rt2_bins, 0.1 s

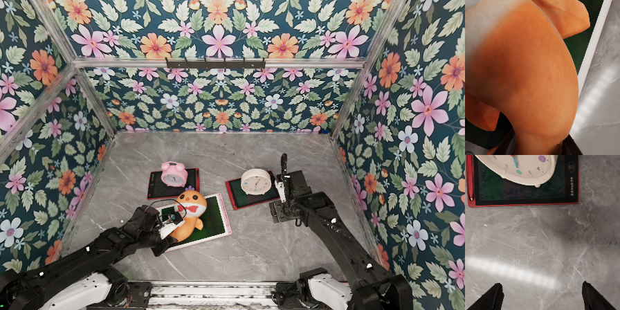R 243 -238 134, 39 11 -91, 26 -97 0, 72. L 178 158 41, 33 -44 -84, -80 -60 0, 37. Camera -131 -67 898, 63 1 -78, 1 -100 0

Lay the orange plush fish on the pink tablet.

0 128 128 128 128 128 128 57 128 128 128 128 128 128 160
